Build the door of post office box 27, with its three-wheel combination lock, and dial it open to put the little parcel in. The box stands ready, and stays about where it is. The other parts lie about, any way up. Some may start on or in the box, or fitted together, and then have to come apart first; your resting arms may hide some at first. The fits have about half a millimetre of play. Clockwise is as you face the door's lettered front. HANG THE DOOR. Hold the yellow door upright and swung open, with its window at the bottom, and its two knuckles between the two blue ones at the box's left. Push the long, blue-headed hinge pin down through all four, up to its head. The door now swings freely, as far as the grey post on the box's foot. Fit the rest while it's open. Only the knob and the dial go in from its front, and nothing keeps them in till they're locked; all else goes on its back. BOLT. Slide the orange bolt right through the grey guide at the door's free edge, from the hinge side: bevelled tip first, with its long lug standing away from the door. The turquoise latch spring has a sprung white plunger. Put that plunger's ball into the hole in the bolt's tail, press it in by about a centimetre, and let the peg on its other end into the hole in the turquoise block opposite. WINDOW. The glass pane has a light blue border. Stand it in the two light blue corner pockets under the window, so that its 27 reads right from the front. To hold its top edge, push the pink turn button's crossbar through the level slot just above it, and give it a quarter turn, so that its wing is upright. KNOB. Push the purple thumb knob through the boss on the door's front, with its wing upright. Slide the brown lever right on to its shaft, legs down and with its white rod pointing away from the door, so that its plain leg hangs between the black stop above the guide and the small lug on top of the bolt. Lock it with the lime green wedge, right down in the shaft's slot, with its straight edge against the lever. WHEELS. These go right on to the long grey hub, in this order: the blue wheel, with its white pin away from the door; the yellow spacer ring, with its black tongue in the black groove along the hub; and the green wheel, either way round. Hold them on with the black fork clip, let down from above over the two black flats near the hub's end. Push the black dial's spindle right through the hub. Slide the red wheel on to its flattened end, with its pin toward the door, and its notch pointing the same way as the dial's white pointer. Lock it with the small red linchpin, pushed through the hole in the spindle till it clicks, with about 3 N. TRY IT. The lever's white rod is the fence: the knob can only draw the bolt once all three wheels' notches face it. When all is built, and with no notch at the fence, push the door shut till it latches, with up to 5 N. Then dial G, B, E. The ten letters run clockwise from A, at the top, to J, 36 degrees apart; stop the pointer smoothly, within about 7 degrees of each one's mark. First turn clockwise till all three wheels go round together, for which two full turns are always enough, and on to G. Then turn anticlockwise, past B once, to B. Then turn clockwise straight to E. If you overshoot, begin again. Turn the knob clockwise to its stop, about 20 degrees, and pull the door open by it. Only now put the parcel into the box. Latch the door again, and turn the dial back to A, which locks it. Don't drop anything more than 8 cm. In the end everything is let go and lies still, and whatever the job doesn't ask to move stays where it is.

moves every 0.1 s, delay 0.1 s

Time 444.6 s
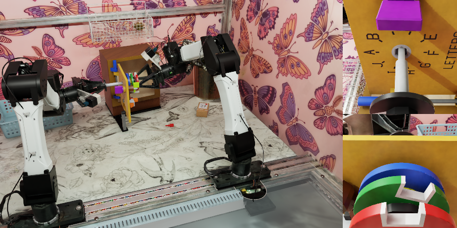C531 R466626526408523469468500595071 L435625517581500558500600501022

L509499504
L509500504
L509500504
L509500504
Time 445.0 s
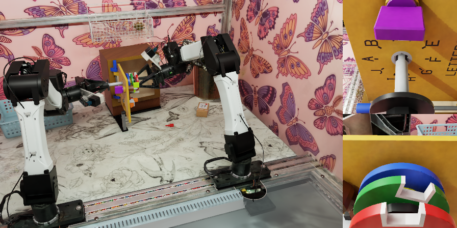C531 R466626526408523469468500595071 L437625518581500558499600501022

L509500504
L509500504
L509500504
L509500504
